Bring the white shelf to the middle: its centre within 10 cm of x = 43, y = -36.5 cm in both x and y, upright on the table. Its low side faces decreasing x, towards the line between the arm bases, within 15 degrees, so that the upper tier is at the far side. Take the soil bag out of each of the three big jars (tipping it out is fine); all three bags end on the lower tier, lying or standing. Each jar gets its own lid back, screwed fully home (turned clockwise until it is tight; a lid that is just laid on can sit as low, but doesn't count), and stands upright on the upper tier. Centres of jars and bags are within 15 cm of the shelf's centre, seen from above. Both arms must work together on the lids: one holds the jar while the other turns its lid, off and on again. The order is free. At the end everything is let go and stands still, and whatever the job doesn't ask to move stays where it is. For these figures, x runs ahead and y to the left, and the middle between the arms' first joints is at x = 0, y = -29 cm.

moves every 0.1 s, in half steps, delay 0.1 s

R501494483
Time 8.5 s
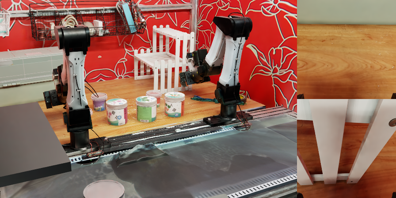C519 R551623673482545588596488526092 L404625605456546577587500550091

R504490467
R507472435502500496460
R506456413506500492460
R491428431514500469478
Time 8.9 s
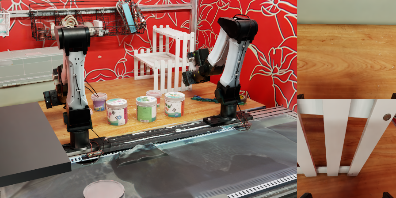C519 R551620667481543588595487527062 L404625605456546577587500550091

R484414458520504445500
R472400490526510417500
R467374510536516404500
R463354519541524398500
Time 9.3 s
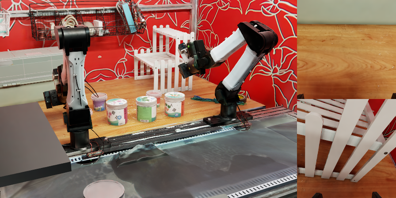C519 R542604659483535592588463530051 L404625605456546577587500550091

R461346520542530396500
R449354526535536395500
R441362531531540396500
R425394550520546395500
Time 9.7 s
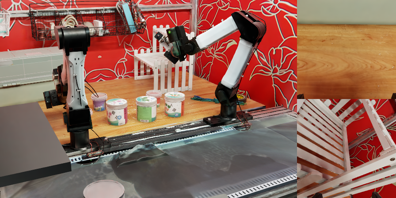C519 R528583663502519598559421514051 L404625605456546577587500550091

R414418565512550398500
R427454577504548412500
R445480581499544428500
R485484563499532454500
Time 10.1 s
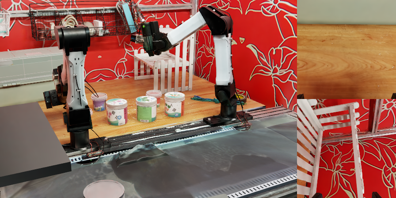C519 R511575676526505596513401502051 L404625605456546577587500550091

R512478553500522476500
R525472528501514492500
R514470513504510500500
R503480503504506502500
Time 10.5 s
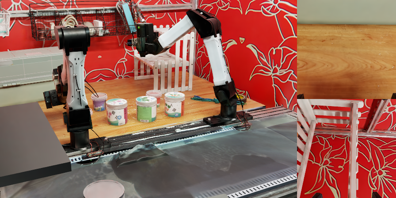C519 R511575684536501593496400503051 L404625605456546577587500550091

R502486501503504503500
R499488502503504503500
R499488502503504503500
R499492502
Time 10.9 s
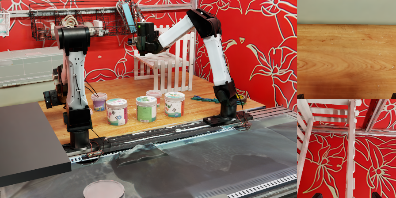C519 R511574684537501593496400502051 L404625605456546577587500550091

hold
hold
hold
hold
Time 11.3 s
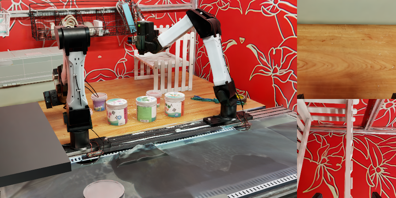C519 R511573684539500592497400501051 L404625605456546577587500550091

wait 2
R508496517
R514496532
R527494569500498500489
R538496598500496500489
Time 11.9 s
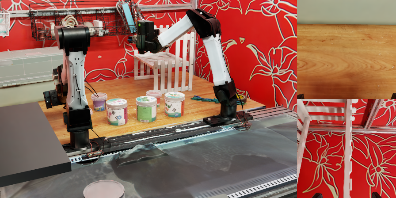C519 R513572686540500592498400501048 L404625605456546577587500550091

R538502613499494497494
R534506611497492497500
R519510591495488496500
R509510574495488496500
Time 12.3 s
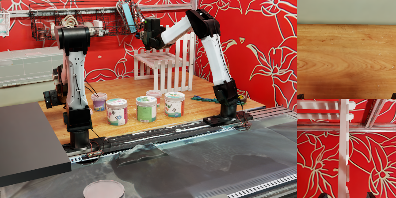C519 R522571704543499590499400499040 L404625605456546577587500550091

R500510546495488498500
R492508527496490498500
R491510511496492498460
R492510508498494499460
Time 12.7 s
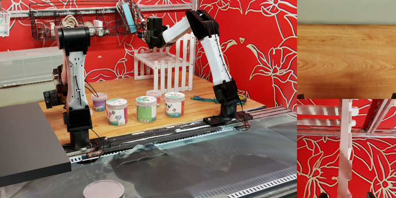C519 R523571711540500591498400500028 L404625605456546577587500550091

R495510507498496499484
R496506505498496499488
R496506505496496498487
R496506505496496498487
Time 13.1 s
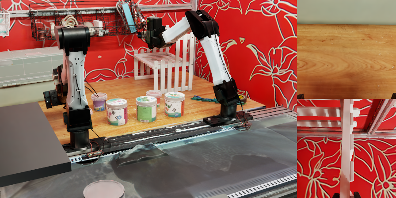C519 R523571711540500592499400500013 L404625605456546577587500550091

R496504505
R497502503
R497490501
R499476497
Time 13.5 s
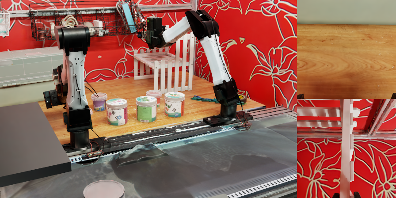C519 R523572712539500592500400501013 L404625605456546577587500550091

R502454490
R505432483
R510424478
R514418473
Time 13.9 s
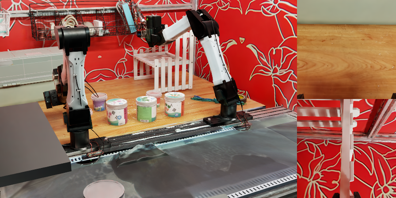C519 R522570712538502592498400503013 L404625605456546577587500550091

R518422473
R518428475507502503490
R517432477510502507490
R516434479510502507490
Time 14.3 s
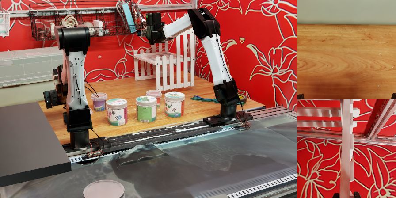C519 R522568712537504593495400507013 L404625605456546577587500550091

R516434479512504507490
R516434479512504507490
R515438480512504507490
R514444482513504510490
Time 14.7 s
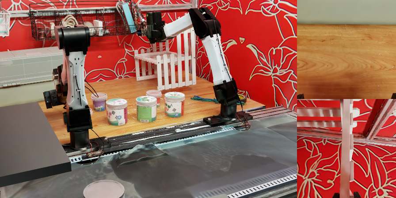C519 R522566711537504593493401507013 L404625605456546577587500550091

R508458486511504509490
R503476493509502509490
R498492499506500507490
R495500502
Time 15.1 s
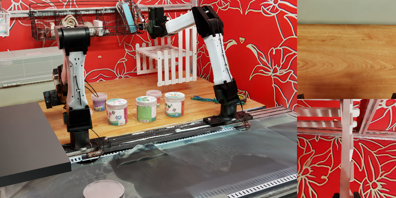C519 R524560709538501592496400503013 L404625605456546577587500550091

R497502503
R497504503
R497504503
R497504503
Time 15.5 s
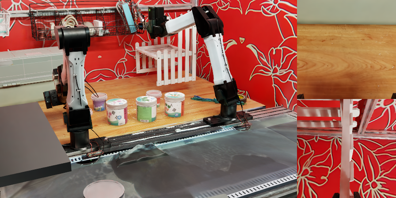C519 R524559709538501592497400502013 L404625605456546577587500550091

R497506503
R497506503
R497506503
R497506503
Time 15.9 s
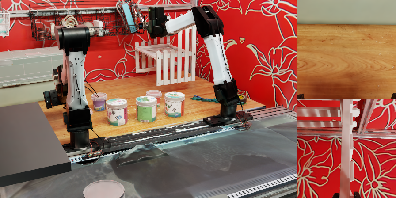C519 R524559709538501592498400501013 L404625605456546577587500550091

R499506487499494497490
R504506471499488497490
R509506434499474497490
R515498402499460497490
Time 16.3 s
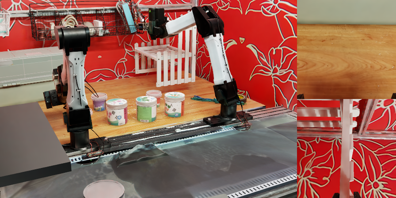C519 R524562707535501594497400502013 L404625605456546577587500550091

R508482388502450501490
R497470392506444507490
R477476409506440507490
R460496421503438503490
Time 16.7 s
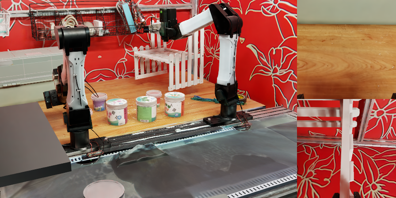C519 R527559690513502599497400502013 L404625605456546577587500550091

R443514436499436497490
R434522442497434497490
R425520452498434495490
R422520455498434495490
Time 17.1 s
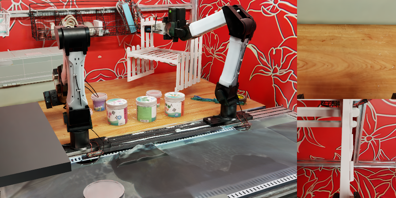C519 R520558680483500599499400500013 L404625605456546577587500550091

R415520460497432497490
R413522464497432497490
R413520470499432497490
R412520476499434497490
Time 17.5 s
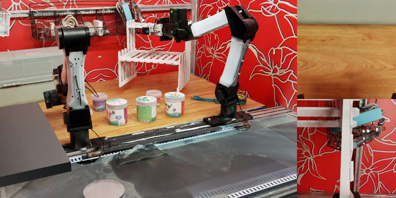C519 R507558674452501588499400500013 L404625605456546577587500550091

R408522486499436497490
R403512492501434498490
R402496494503434503490
R404484495507434505490
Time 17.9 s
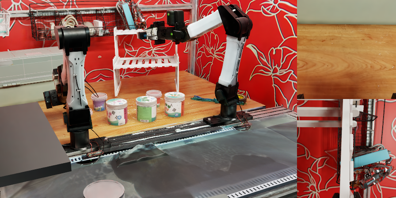C519 R494564672428506569496400504013 L404625605456546577587500550091

R408486495506436507490
R413492494506436507490
R433512494507448505490
R455528493505460504490
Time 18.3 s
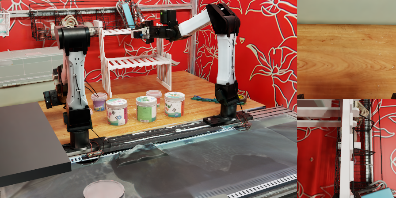C519 R479564673410504544497400503013 L404625605456546577587500550091

R478540495505476502490
R492544499505486502490
R501538503505494504490
R507542505
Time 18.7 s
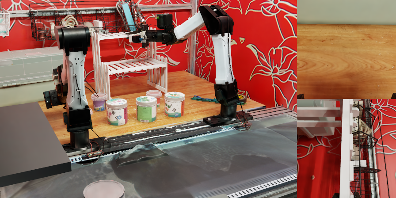C519 R474568671405503532498400502013 L404625605456546577587500550091

R508542508
R507538510
R509532509501502498538 L514496513496506498500
R509528509501502498538 L527494523493510497500
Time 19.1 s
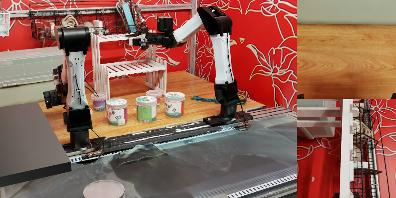C519 R473570671405501531499400500018 L404625605456547577587500550091

R509530509499502497527 L566480549483524495500
R509548509492502492500 L597464571475536491500
R509554510490502489500 L627452569466544492500
R507552510490502489500 L641456547456546491500
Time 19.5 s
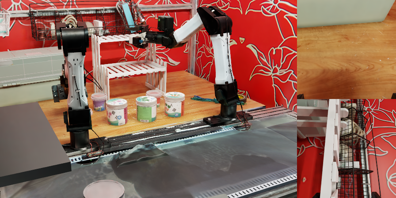C519 R474567671405496531503400496050 L415621614468552579593501537091

R514548502490500489500 L652468508447548492500
R521544496491500491500 L654474483441548496500
R554534482492500492500 L654474454439548499500
R584514469495498496500 L652474438437550503500
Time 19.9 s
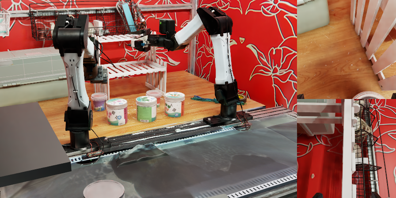C519 R477574672405500532500400500050 L440610623490567574599503510091

R611486457 L647482420436550507500
R619480452 L641492409433552512500
R619478448494498504500 L636504394433554518500
R616480444482498507500 L634506389434556521500
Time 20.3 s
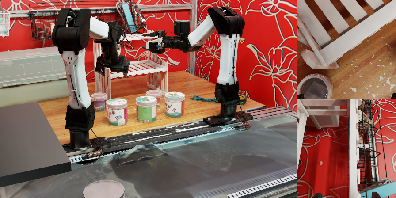C519 R496574667406501535500400501050 L467602617508582556598504480091

R617472442448504519540 L629516382434558526500
R618464441416508531540 L625522380435558528500
R608476443389512543522 L616534376438558532500
R600492448373512551500 L609542376441556535500
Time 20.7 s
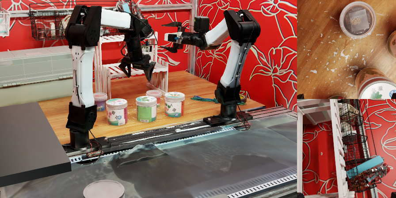C519 R517565660409496541512402517089 L492603604512595529586504449091

R583526466362512559500 L593548399451548533500
R575546483355514565500 L580550424459538528500
R564560500357514570500 L551544464471522520500
R560560509364516576500 L532536492481512513500
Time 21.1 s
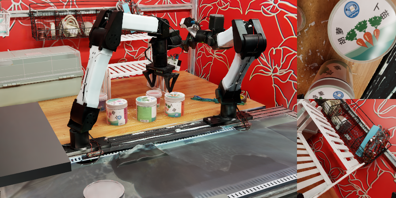C519 R532564655415496552541433562090 L513611591504600506570502428091

R543552510388514566500 L511520500487506510500
R531540509410510554500 L499508497490504507500
R515518505444506537500 L491502490492502508500
R506508501466502522500 L488500488493502506500
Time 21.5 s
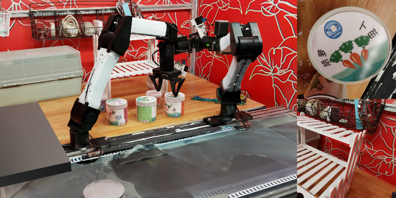C519 R540571657420500560560487579090 L517614593502600503568501426091

R501508498482500512500 L490500489493502506500
R499506497489500506500 L490502489493502506500
R499506497492500503500 L490502489493502506500
R499506497495500502500 L491502490493502506500
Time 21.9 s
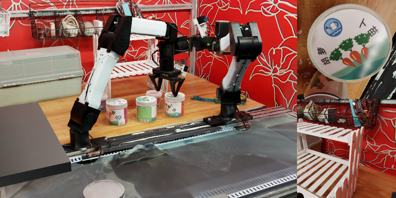C519 R541571657421500561561498579090 L517614592501600502568501426091

R499506497 L494502493494502504500
R499506497 L497502497
hold
hold
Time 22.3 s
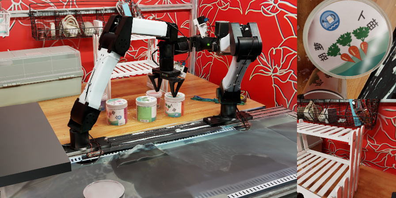C519 R541572657421500561561499579090 L516614591499600499567500426091

hold
hold
hold
hold
